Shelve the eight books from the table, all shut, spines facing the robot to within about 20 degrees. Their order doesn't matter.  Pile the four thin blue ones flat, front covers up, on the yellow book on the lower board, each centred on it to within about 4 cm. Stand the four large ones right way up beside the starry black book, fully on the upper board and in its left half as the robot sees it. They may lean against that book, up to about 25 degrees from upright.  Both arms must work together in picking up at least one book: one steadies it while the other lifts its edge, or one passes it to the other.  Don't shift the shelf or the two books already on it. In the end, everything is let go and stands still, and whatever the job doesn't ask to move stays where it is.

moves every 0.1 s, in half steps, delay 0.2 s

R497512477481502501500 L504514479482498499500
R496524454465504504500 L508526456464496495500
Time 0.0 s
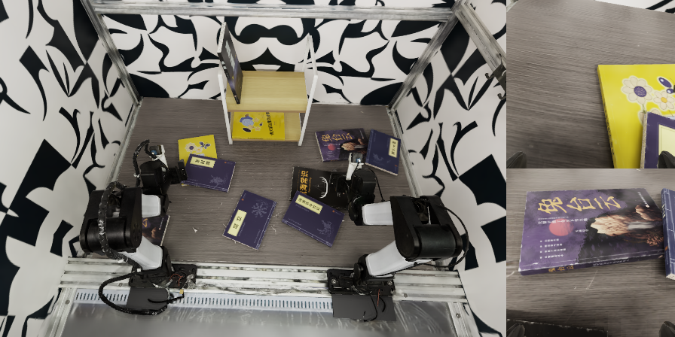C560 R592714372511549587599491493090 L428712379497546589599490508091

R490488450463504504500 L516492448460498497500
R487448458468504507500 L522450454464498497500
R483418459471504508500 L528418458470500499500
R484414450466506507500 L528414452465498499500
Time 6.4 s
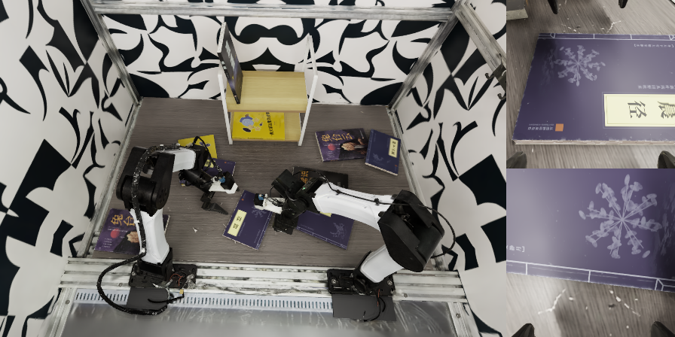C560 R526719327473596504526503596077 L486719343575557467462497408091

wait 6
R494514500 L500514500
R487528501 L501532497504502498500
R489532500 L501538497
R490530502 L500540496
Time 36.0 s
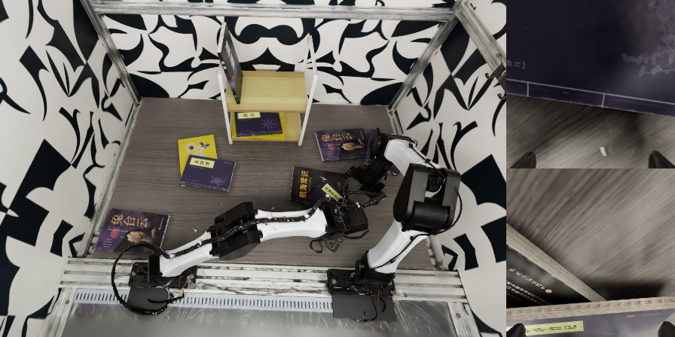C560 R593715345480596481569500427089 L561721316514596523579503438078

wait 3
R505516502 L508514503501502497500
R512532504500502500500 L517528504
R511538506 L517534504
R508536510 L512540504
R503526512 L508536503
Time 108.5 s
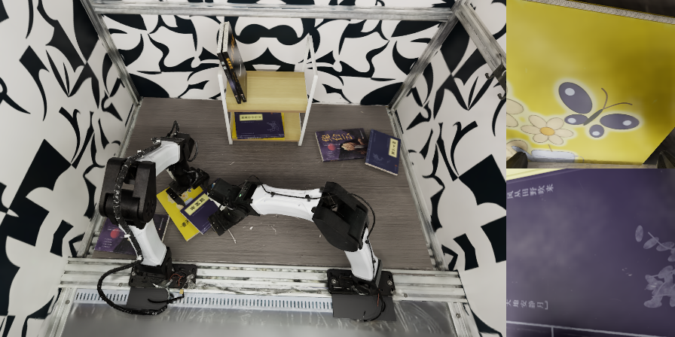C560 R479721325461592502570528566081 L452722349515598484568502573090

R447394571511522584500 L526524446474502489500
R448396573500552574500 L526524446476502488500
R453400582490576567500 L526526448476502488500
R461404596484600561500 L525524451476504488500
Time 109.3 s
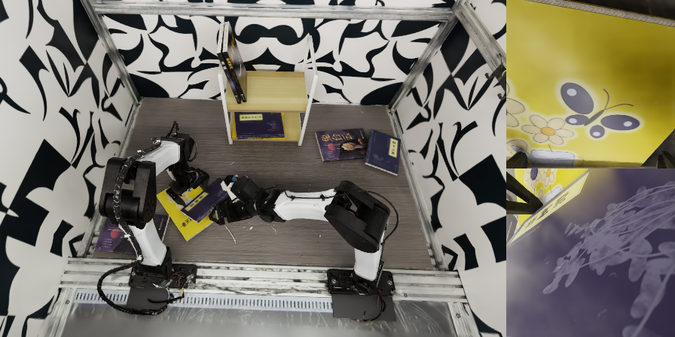C560 R475715330429569511568564537084 L452722349514598484568502574090

R540474581452624556492 L523524460480500489500
R533474549461600557478 L522522463481500490500
R514460524473582561482 L519522468484500492500
R501458513491554551473 L518522471486500493500
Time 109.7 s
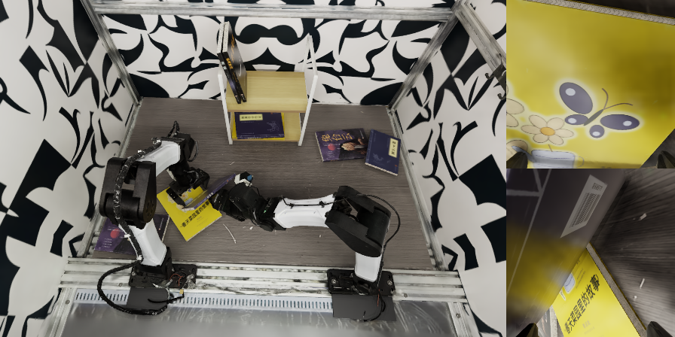C560 R476712339434562543563577486068 L452722349514598484568502573090

R496464506502532542481 L515522474486500493500
R501482508508518531472 L515520474486500493500
R505498507509510522481 L514518475486500493500
R503504503506506515472 L511512480488500492500
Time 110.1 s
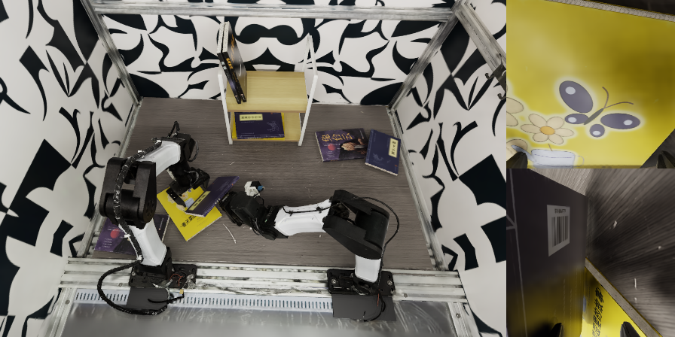C560 R478712340438555556543583466033 L452722349515598483568502573090

R503500501505504513481 L507506486490500491500
R497486503505502513495 L504498488488500492500
R498478505508502514500 L501490491488500492500
R496456506511502517500 L495478498489502494500
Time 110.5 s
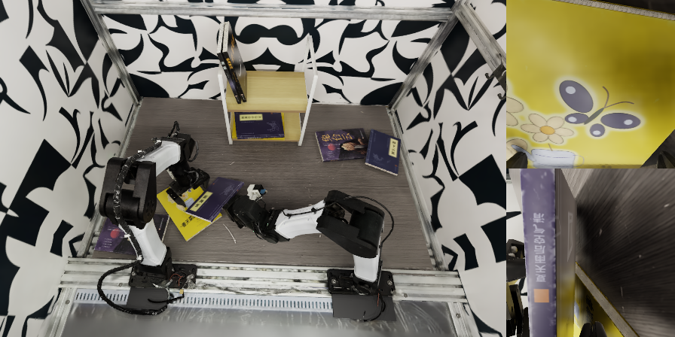C560 R479715340438553558541585465000 L452722349515597483568502573090

R496436506515502522500 L487466505491502493500
R501424497517502526500 L482458520496502495500
R507410491519500527500 L477456529500500496500
R503412492519500525500 L482470520
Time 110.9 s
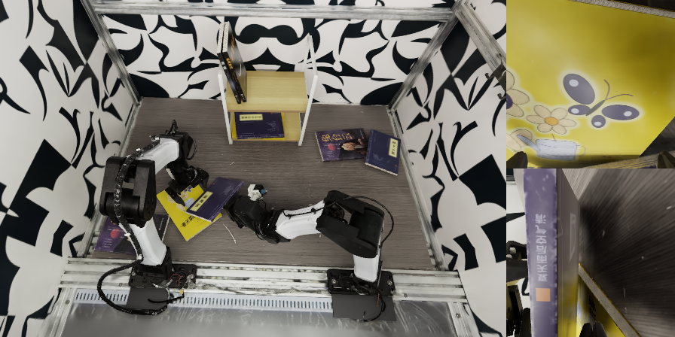C560 R480715340438552559539586466000 L451719349517597481568503573090

R495420498516500524500 L490484506
R492434501515500520500 L495494498
R494448502511498517500 L497496499
R494450500510498515500 L496496502
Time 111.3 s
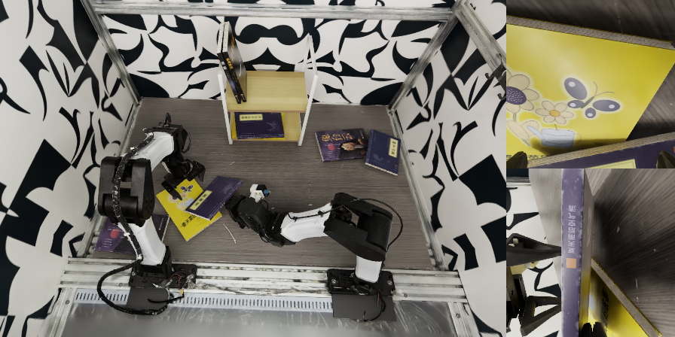C560 R481710339436547561535588469000 L449715352518597482568501574090

R496450500510498515500 L497496503
R494454500510498515500 L497496503
R494462500507498512500 L497496503
R494478500506500509500
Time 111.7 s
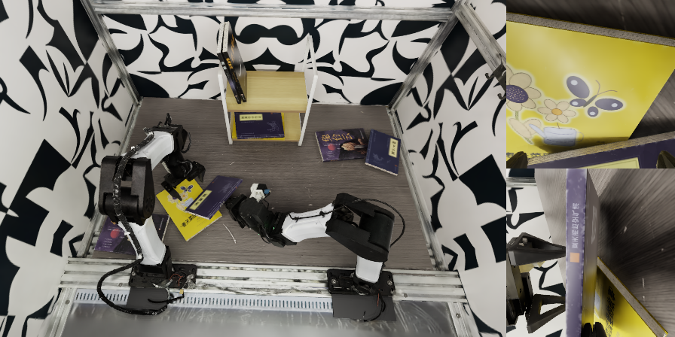C560 R481707339435544562533590471000 L449715352518596481568502573090

R497492499
hold
R502504499
R503506501
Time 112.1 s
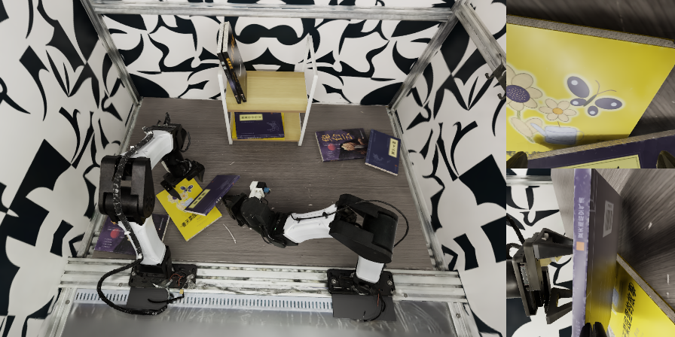C560 R480703339432538563528592474000 L449714353519596480568501573090

R503506501
R500506500
R501504502
R501504502
R500504500
hold
R500504500
R500504500
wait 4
R513504490500500500514
R526506479501502502513
R537510468501502502524
R533496469500502506514
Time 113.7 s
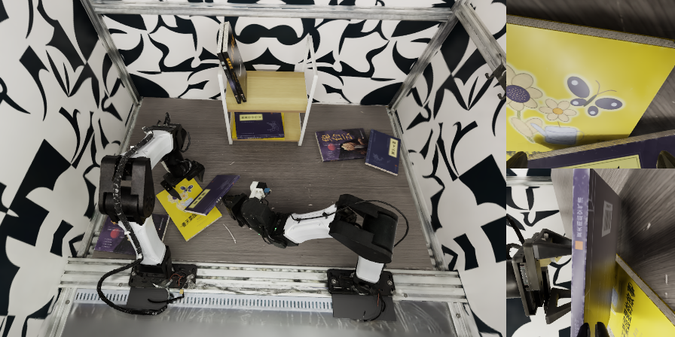C560 R481704339433539563529592474008 L449714353519596480568502573090

R523480478503502512508
R517482484502502510514
R516490485501502508514
R513494484500500504507
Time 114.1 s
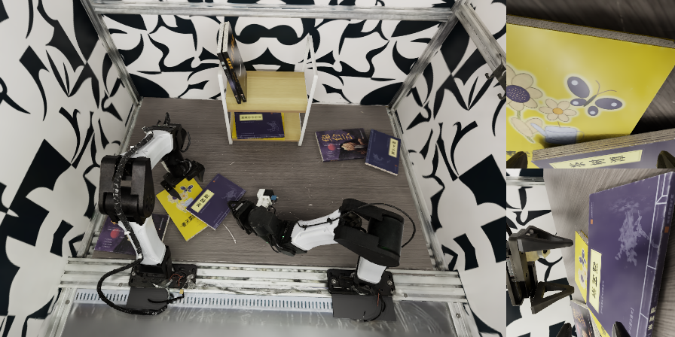C560 R486707334434540563531592474029 L449714353519596480568502573090

R514494486
R512494487
R512496487
R510498487
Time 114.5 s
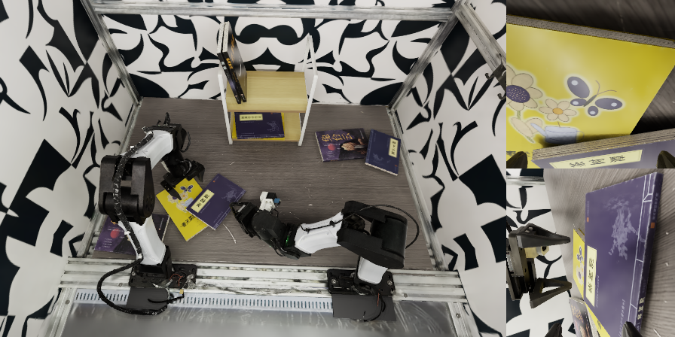C560 R488707332433540563531592475039 L449714353519596480568502573090

R508494493
R503490497
R502488499
R501488497
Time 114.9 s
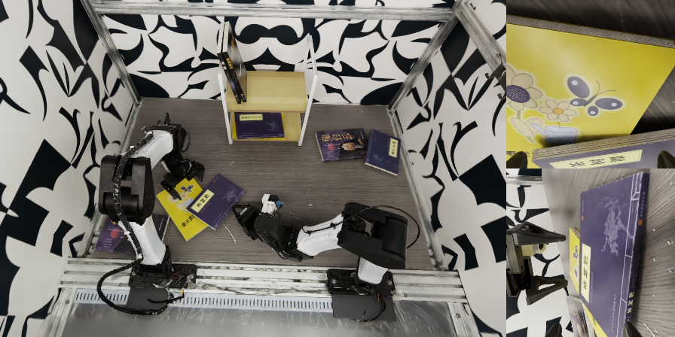C560 R490709330433540563531592475039 L449714353519596480568502573090

R501490497
R501492497
R502496499
hold
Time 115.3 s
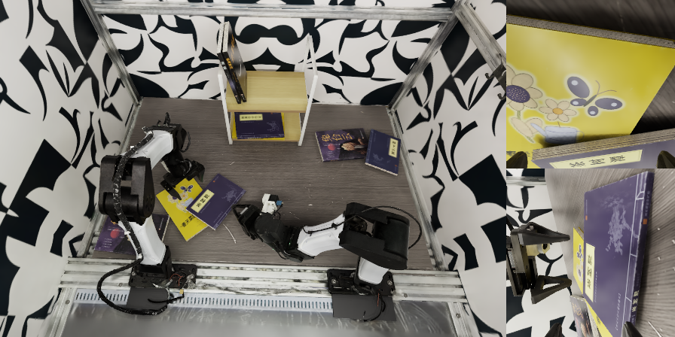C560 R490707330433539563529592475039 L449714353519596480568502573090

hold
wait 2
R509524496510484461500 L502498499500498500500
R518546491520470423500 L504496500498494501500
R512542493527454396514 L505492502498492501500
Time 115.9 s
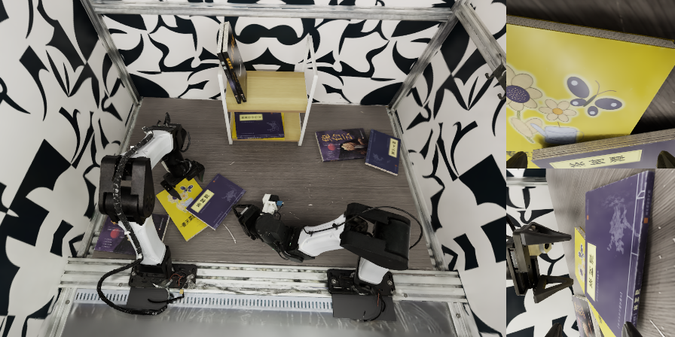C560 R490707330433539563529592475039 L449714353519596480568501573090

R501528493531442386514 L508488503498490501500
R504524494525430382519 L511488500498490501500
R519534492519422378512 L514488497496490500500
R532546489510416375518 L515486494496488500500
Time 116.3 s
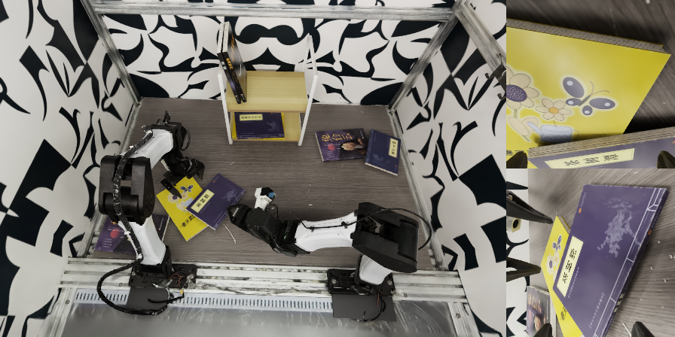C560 R488707330440555558565576496055 L449713354519597482566501575090

R543556483501410376512 L513484495496488500500
R548568476491402378507 L516484496496488500500
R556572468482398382500 L518482497497490499500
R535558486480406402500 L518486501500492500500
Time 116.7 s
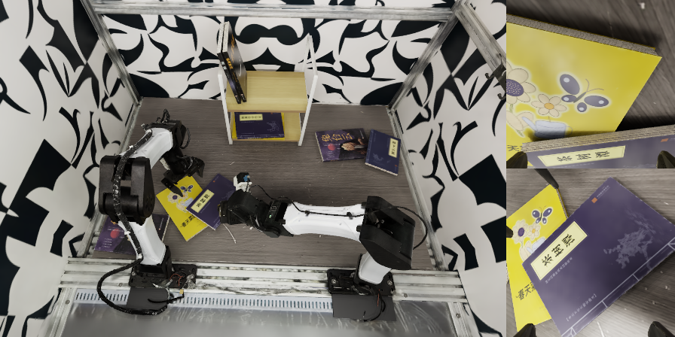C560 R486704332453575546588537531076 L450712355520597484562501579090

R509542501480418424500 L518492501500492500500
R512550497481442447500 L516506502
R525564488483464464500 L514520503502496499500
R545582473483480470500 L512536497500498500500
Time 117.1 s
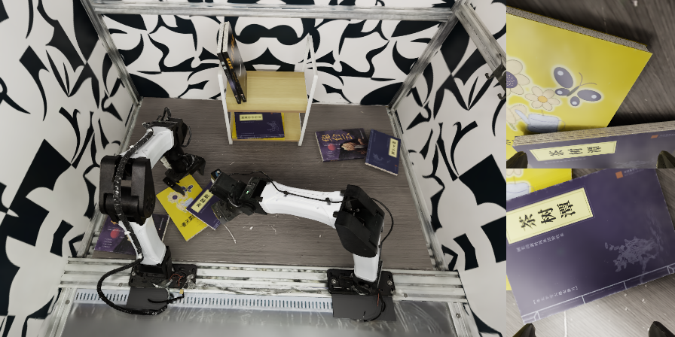C560 R483707335470591529576505564076 L451711356520597485558501581090

R543590474483488474500 L509552485494500500500
R537578480485492478500 L506544478491500499500
R525558488487496484500 L508530482494500500500
R518538491488498487500 L508512488
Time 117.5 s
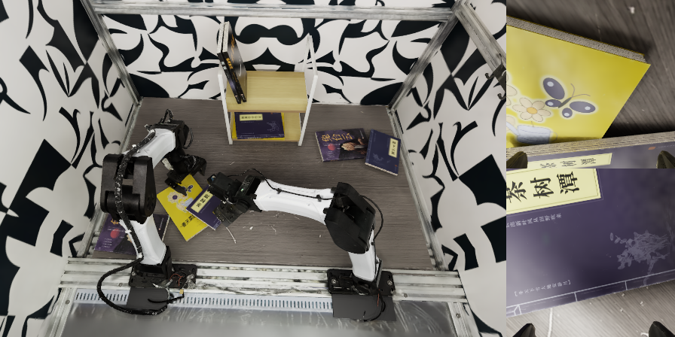C560 R486714333477595522569500572076 L452716357520597484557501582090

R517532493491498489500 L506508489
R517532493491498489500 L507508486
R517532493489498489500 L507508484
R517528493492498490500 L505504487
